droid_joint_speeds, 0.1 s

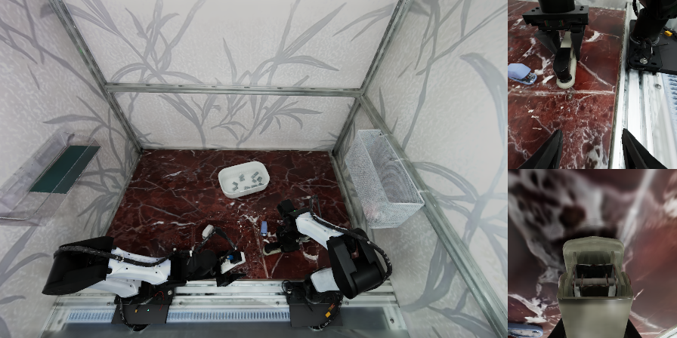R joints 21 81 36 -46 -10 98, 170 -206 19, -6 16 -99, -97 -22 3, 36. L joints -77 79 19 29 -2 0, 75 -38 80, 20 -83 -51, -97 -24 0, 57. Camera -130 -64 901, 63 -2 -78, -1 -100 3

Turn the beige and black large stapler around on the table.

[0.00, 0.00, 0.00, 0.00, 0.00, 0.00, 0.69, 0.00, 0.00, 0.00, 0.00, 0.00, 0.00, 0.40]
